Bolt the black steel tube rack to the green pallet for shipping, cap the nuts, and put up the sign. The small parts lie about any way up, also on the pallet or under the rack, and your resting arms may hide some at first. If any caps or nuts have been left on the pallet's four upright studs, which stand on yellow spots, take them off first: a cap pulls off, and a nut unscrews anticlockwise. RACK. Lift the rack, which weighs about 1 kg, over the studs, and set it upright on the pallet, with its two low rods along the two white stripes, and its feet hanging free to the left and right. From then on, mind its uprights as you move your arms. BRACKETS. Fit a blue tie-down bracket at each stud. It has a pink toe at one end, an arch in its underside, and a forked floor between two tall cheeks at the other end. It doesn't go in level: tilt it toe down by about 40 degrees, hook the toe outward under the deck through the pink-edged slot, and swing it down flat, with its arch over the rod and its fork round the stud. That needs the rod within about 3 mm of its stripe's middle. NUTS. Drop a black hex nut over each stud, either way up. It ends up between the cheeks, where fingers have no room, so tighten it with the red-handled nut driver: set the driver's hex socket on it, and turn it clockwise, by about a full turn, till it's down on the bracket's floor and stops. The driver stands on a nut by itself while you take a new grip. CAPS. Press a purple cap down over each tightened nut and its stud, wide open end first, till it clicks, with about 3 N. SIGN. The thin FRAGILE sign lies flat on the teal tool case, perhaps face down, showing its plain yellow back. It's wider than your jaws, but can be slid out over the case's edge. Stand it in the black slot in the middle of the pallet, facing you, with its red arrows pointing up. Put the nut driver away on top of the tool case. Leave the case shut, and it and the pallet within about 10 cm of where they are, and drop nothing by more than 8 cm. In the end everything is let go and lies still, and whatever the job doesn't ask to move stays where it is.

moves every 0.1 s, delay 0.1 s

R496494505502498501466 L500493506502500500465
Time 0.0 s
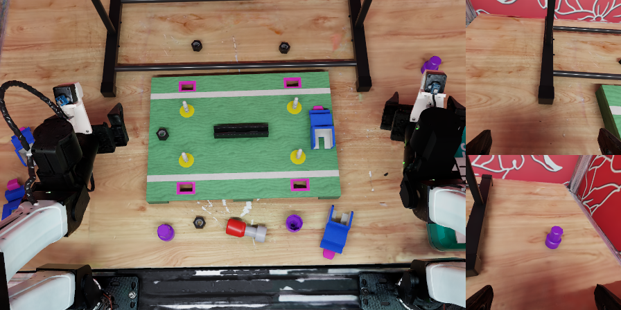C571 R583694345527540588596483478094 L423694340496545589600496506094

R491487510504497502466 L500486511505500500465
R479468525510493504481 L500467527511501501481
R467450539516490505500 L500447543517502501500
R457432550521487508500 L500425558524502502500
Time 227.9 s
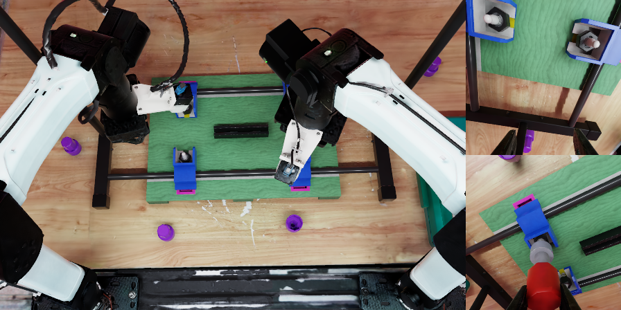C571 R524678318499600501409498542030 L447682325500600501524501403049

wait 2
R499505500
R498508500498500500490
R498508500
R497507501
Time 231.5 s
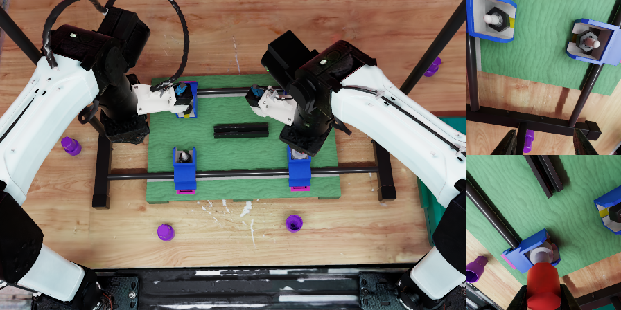C571 R524685318499600500559500581030 L447682325500600501524501403049

R502502497500584500490
R501502496500584500490
R501502496500585500490
R500502496500585499490
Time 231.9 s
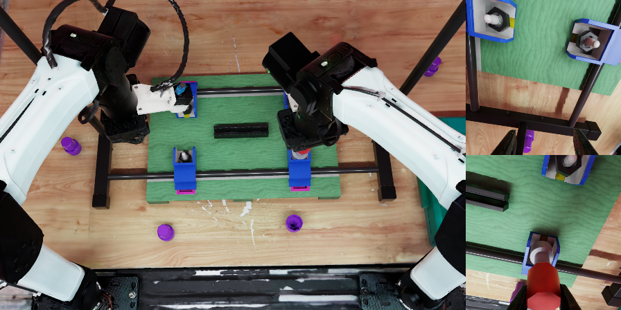C571 R524686318500600500600500506030 L447682325500600501524501403049

R500502496499585499490
R500502497500584499490
R499502497500584499490
R498502497500578499490
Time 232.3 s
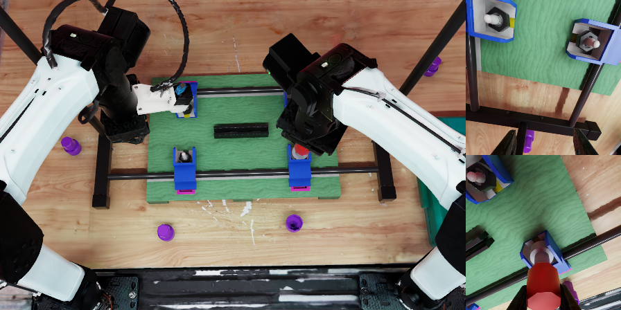C571 R524686318499600499580500440030 L447682325500600501524501403049

R498502497500572499490
R498502498500551499490
R498501498501531499490
R498501498501516499490
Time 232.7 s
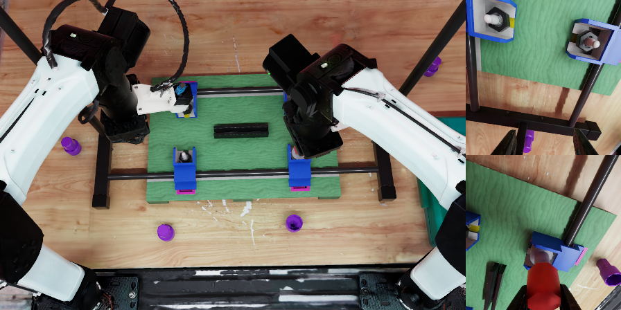C571 R524686318499600498530499405030 L447682325500600501524501403049

R499501498501509499490
R499501498501505499490
R499501498501503499490
hold
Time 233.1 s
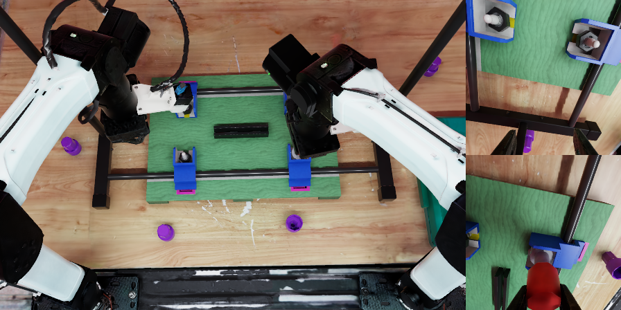C571 R524686318499600499520499402030 L447682325500600501524501403049

hold
hold
R499501499501499499527
R499501499501499499527
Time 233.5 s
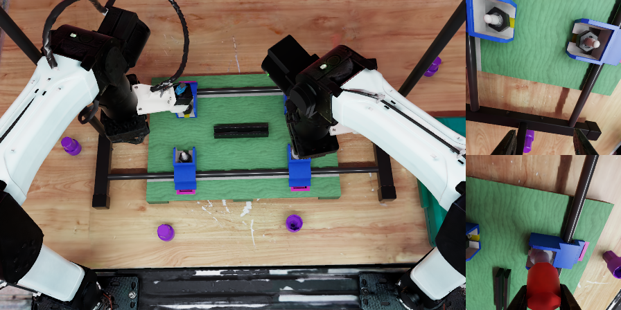C571 R524686318499600499519499402037 L447682325500600501524501403049

R500500499501499499518
R500497502
R501497503
R501497503
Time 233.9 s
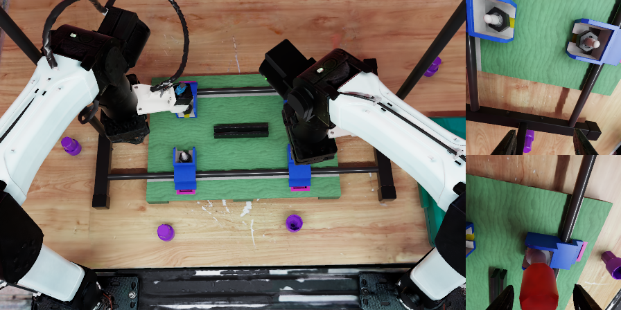C571 R523687317500600498520498402055 L447682325500600501524501403049

R502497503501481500500
R502497503501462500500
R503497503502440500500
R503497503502426500500
R503497504502418500500
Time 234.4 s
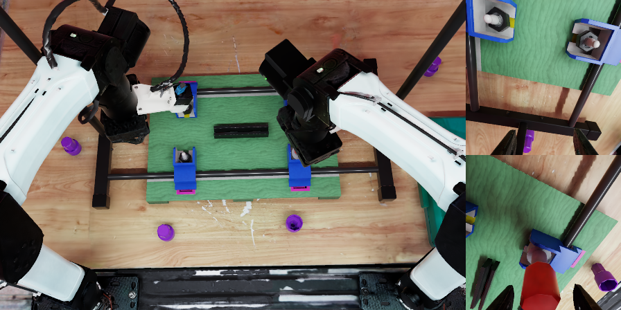C571 R523687317500600498559499419055 L447682325500600501524501403049

R504497504502415500500
R504497504502414500500
R504497505502413500500
R503497506502413500500
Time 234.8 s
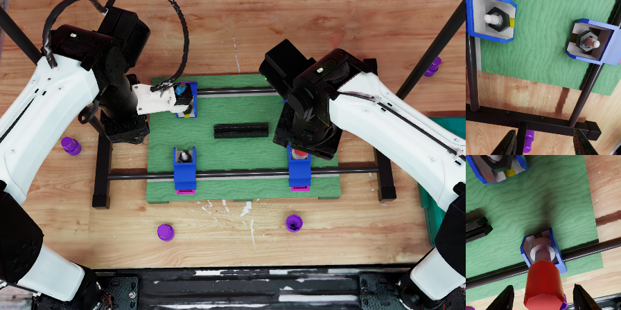C571 R523687316500600499599500486055 L447682325500600501524501403049

R503497506502413500500
R502497506502413501500
R501497507501413501500
R500497507501413501500
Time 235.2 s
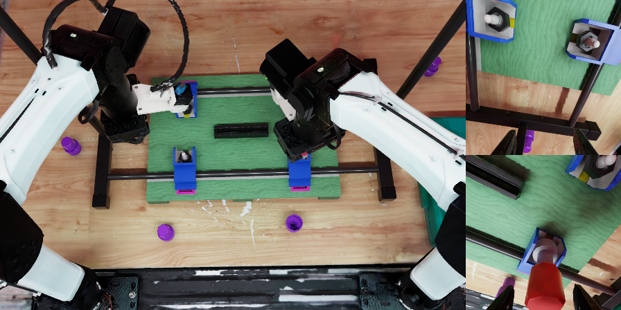C571 R524687316500600500584500554055 L447682325500600501524501403049

R499497507501413501500
R498498505501413501500
R498499504500413500500
R497499504500413501500
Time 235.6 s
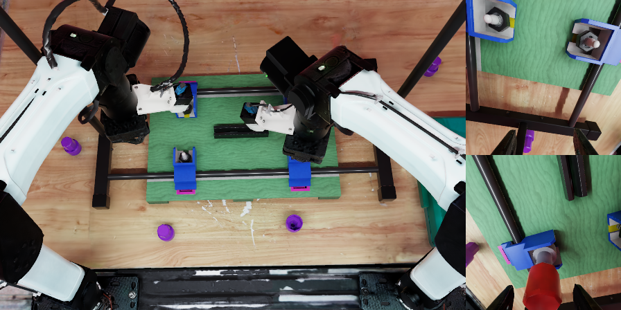C571 R524687317500600501508499600055 L447682325500600501524501403049

R496499503500413501500
R496499502500419501500
R496499501499424501500
R496499501499447501500
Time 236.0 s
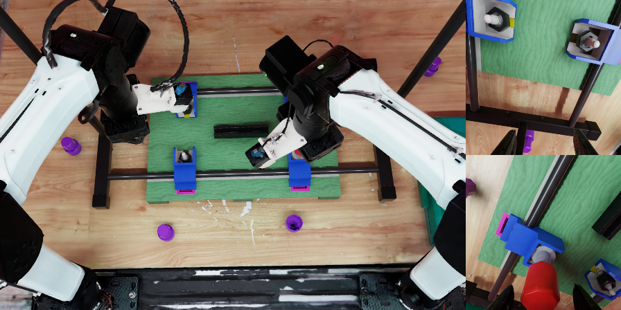C571 R525687318500600501436499577055 L447682325500600501524501403049

R497499502499467501500
R498500501499482501500
R498500501499490501500
R498500501499494501500
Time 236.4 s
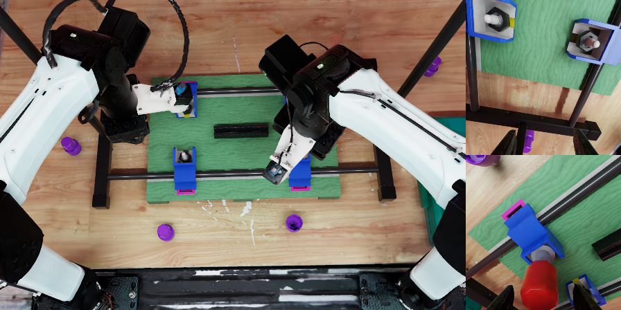C571 R525686318500600501419499558055 L447682325500600501524501403049

R498500501499496501500
R498500501
R498500500
R498499499
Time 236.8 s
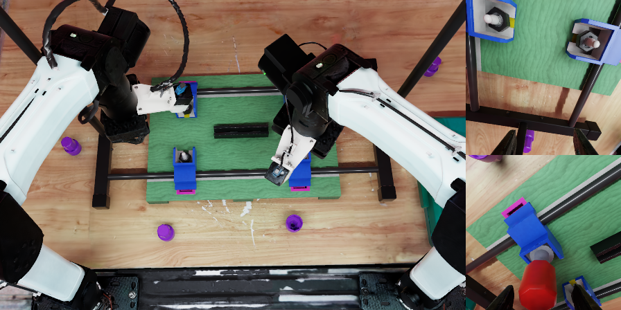C571 R524687319500600501416499555055 L447682325500600501524501403049

R498499498
R499500498
hold
hold
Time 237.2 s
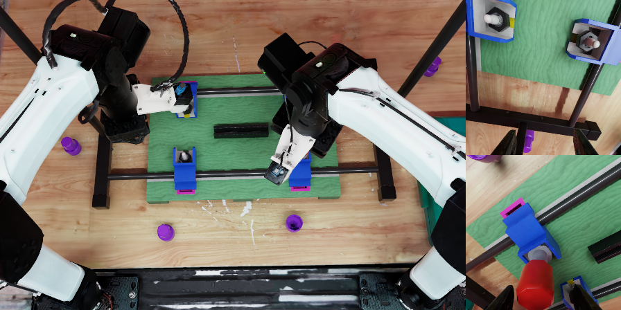C571 R524686319499600501416498554055 L447682325500600501524501403049

hold
hold
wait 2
R501501499499501499463
R501500499499501499463
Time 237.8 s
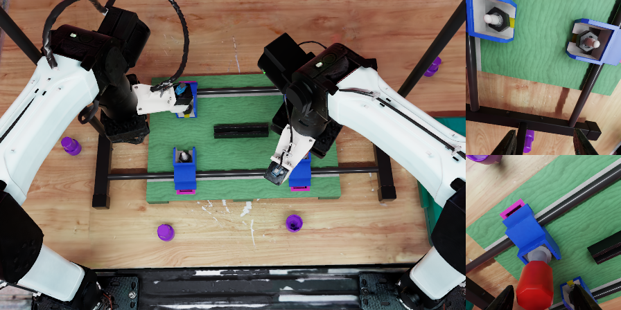C571 R524686319499600501416498554047 L447682325500600501524501403049

R501500499499501499480
R500500500500501500489
R500500500500501500489
R500500500500500500489
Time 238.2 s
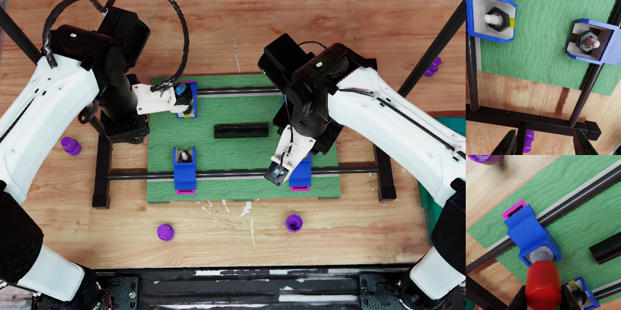C571 R524686318499600500416499555030 L447682325500600501524501403049

hold
hold
R500501501500519500490
R501501501499537500490
R501501501499559500490
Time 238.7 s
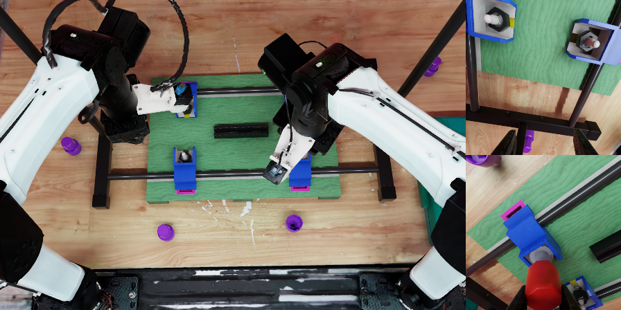C571 R524686318499600500421499561030 L447682325500600501524501403049

R501501501499572500490
R502501500499580500490
R502501500499584500490
R502502499499585500490
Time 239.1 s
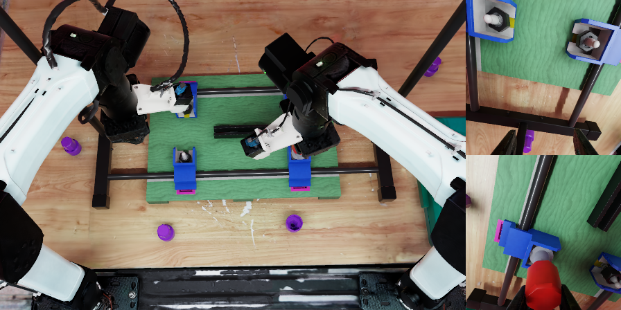C571 R524686318500600501483499599030 L447682325500600501524501403049

R502502499499586501490
R502502498499587501490
R502502498500587501490
R502502497500587501490
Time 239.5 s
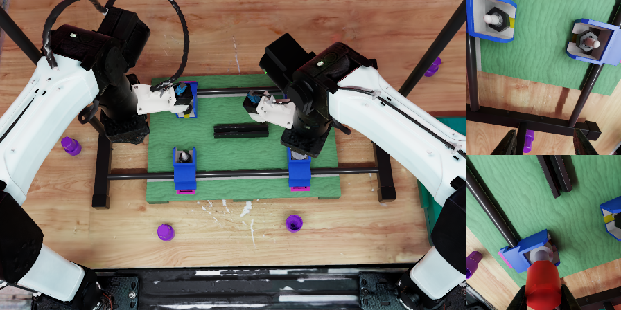C571 R524686318501600500560499580030 L447682325500600501524501403049

R501502497500587501490
R501502497500587501490
R500502497500587501490
R500502496501587501490
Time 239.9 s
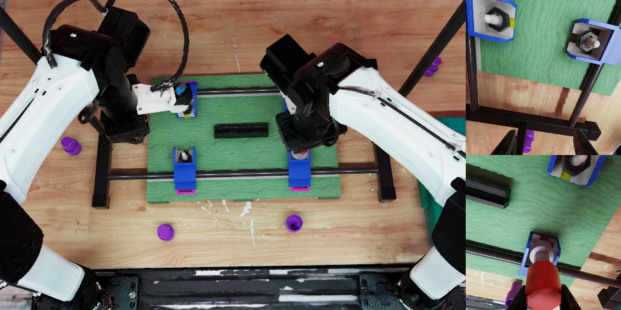C571 R524687318501600499598499521030 L447682325500600501524501403049

R499502497501588500490
R500500500500500500490
R500500500500500500490
hold
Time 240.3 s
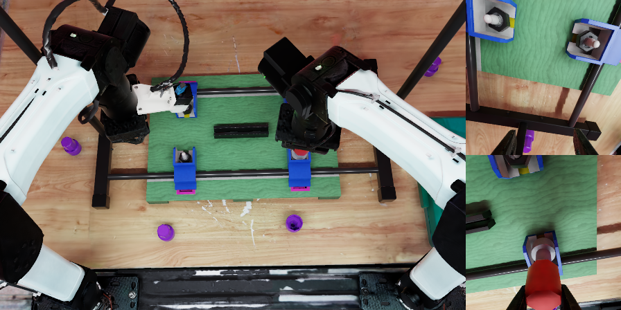C571 R523687317500600498599499484030 L447682325500600501524501403049

hold
R500500500500516500490
R500500500500531500490
R500500500500500500490
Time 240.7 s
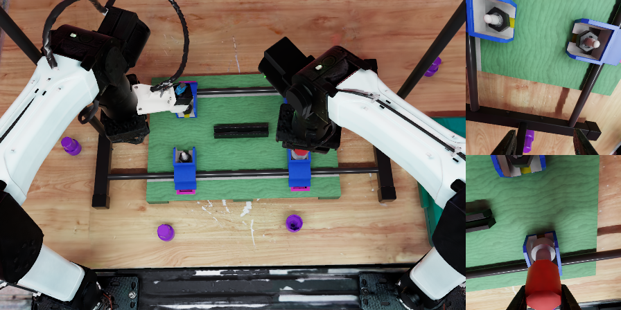C571 R523687317500600498598499482030 L447682325500600501524501403049

R500500500500500500490
hold
hold
R501499499500497500490
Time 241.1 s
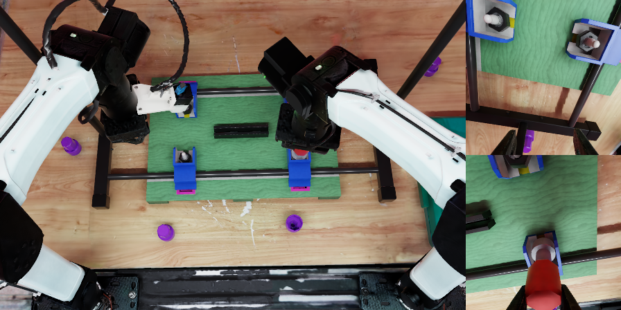C571 R523687317501600499598499481030 L447682325500600501524501403049

R501498499500493500490
R502490497499493499490
R504482496498494499490
R504472495498496499490
R505466494498496499490
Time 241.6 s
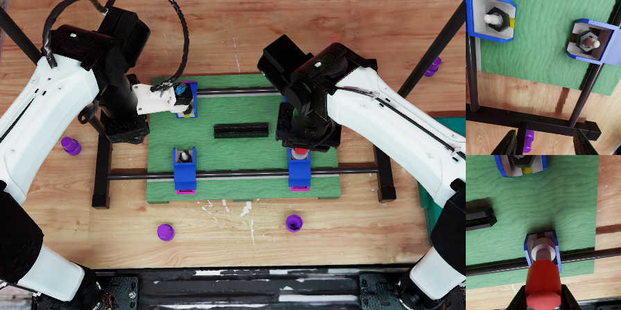C571 R523684317501600497599499484030 L447682325500600501524501403049

R504465496499495499490
R504466497499493499490
R503471504501479500490
R502476511502467500490
